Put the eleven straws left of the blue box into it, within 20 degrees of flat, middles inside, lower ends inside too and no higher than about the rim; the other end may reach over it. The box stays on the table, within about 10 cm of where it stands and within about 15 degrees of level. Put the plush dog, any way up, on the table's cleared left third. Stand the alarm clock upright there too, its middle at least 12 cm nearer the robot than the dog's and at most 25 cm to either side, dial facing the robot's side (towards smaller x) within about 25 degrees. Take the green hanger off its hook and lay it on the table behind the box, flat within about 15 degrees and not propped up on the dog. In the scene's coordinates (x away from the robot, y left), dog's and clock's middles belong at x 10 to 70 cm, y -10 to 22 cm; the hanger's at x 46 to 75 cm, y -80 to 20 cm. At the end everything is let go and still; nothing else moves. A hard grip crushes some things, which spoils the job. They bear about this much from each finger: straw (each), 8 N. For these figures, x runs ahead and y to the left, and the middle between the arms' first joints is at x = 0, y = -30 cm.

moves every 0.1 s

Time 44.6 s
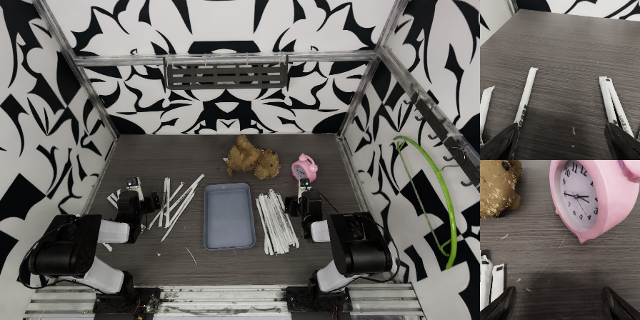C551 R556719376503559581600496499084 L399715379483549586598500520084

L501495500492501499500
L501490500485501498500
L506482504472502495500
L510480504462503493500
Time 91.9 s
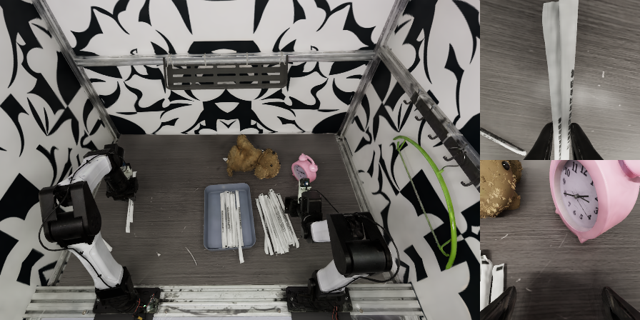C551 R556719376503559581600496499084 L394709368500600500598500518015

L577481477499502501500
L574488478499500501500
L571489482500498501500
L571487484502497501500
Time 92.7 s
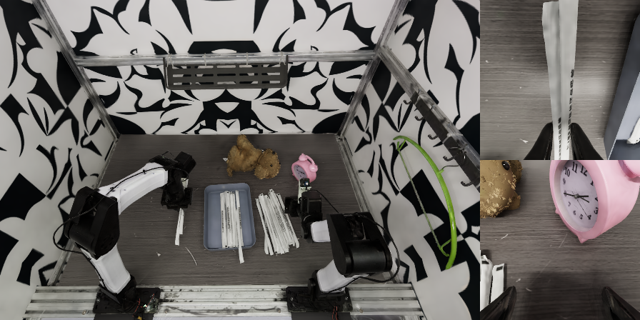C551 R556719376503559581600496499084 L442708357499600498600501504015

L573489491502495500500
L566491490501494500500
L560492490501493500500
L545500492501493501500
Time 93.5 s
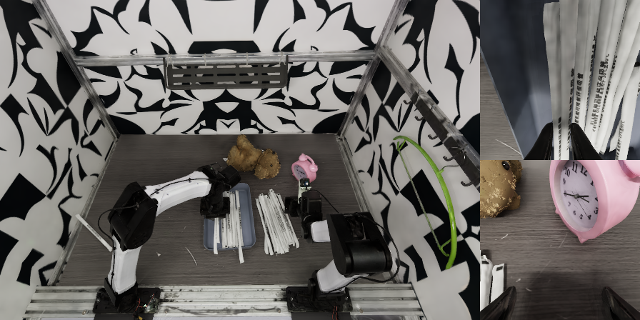C551 R556719376503559581600496499084 L474716351498600497600503505015

L504520503503497499500
L504510503503498498500
L504503504503498498500
L504500503502498499500
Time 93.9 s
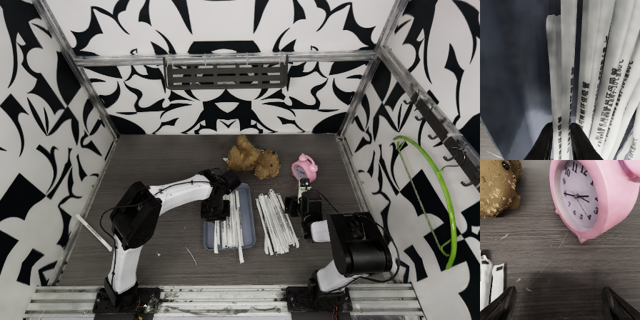C551 R556719376503559581600496499084 L474720351498600497600502506015

L503499502
L503499502
L503498502
L502498501
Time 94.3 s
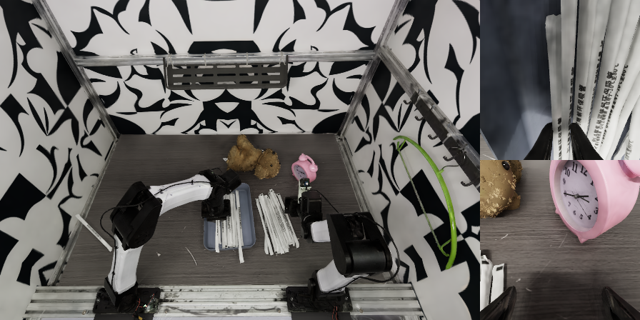C551 R556719376503559581600496499084 L475721352499600499600501508015

L501498500
L500498500
L499498500
L499498500
L499498500
L499498500
L499498500
L499498500
L499498500
L499498500
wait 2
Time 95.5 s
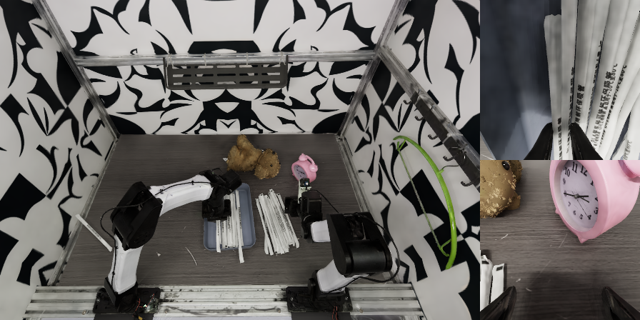C551 R556719376503559581600496499084 L475721352499600499600501508015

hold
hold
hold
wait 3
L501498501501501500513
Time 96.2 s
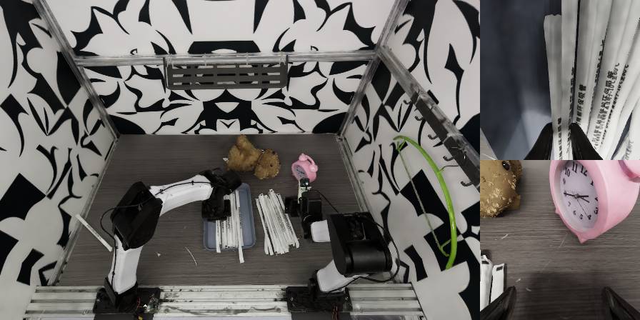C551 R556719376503559581600496499084 L475721352498600499600502508015

L501498501501501500513
L500485501501500499507
L500471501
L481459499502492500521
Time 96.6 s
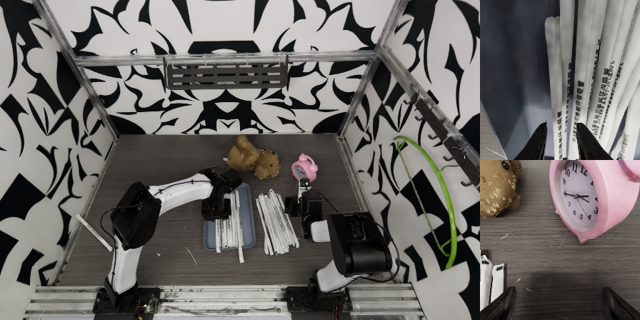C551 R556719376503559581600496499084 L475719352498600499600502508027

L462450495504483501521
L437462490505477502512
L419481487504473504500
L412499486502473505500
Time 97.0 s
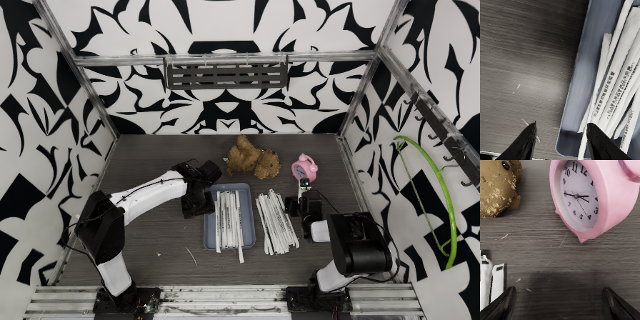C551 R556719376503559581600496499084 L461705350499600504597500525048

L415505488502474505500
L420505491504476503500
L422503492506477503500
L423502493507477503500
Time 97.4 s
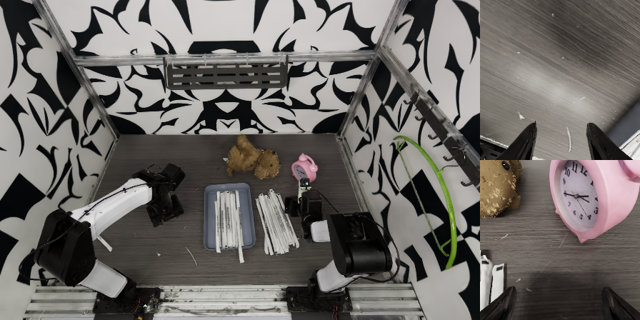C551 R556719376503559581600496499084 L433705346493600504586504551048

L423503493507478503500
L422504492506479503500
L422504491505481503500
L423504491504485503500
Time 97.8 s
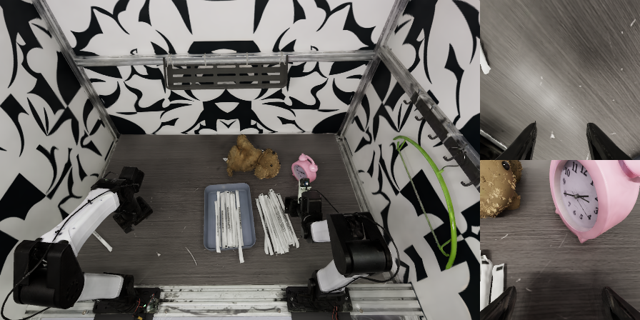C551 R556719376503559581600496499084 L403705342489599507564502576048

L423505491504489503500
L423506491503497503500
L424506491502503502500
L434518494501508501500
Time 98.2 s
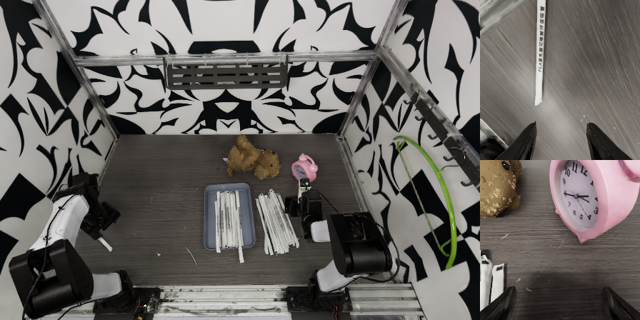C551 R556719376503559581600496499084 L377705337485599506552503586048

L442531498501511500500
L464542505502511500500
L483548507504510500500
L495541509504508500500
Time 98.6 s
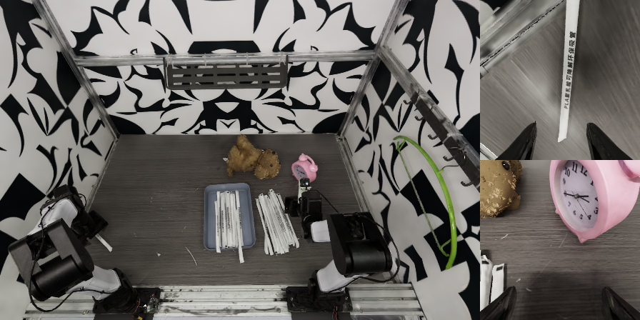C551 R556719376503559581600496499084 L366717334487599504556504582048

L497532510505505501500
L495522512506503502500
L496519509505502501500
L498514506504502500500
